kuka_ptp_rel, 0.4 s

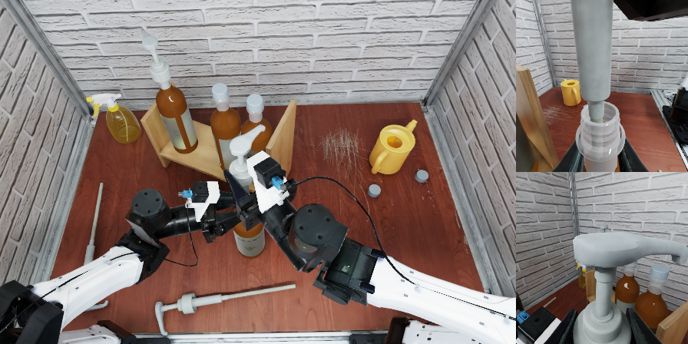R joints 63 70 55 19 27 -2, 261 16 389, 82 57 5, 57 -82 0, 43. L joints -27 78 31 48 51 0, 256 22 252, 19 -98 1, -98 -19 0, 29. Camera -49 -22 892, 52 2 -86, -2 -100 -3

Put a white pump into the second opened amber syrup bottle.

R: PTP_REL {A1 0.36, A2 0.64, A3 -4.08, A4 4.07, A5 0.75, A6 0.57}
R: GRIP(0.0)
L: PTP_REL {A1 0.04, A2 -0.06, A3 0.01, A4 -0.07, A5 0.04, A6 0.00}
L: GRIP(0.0)
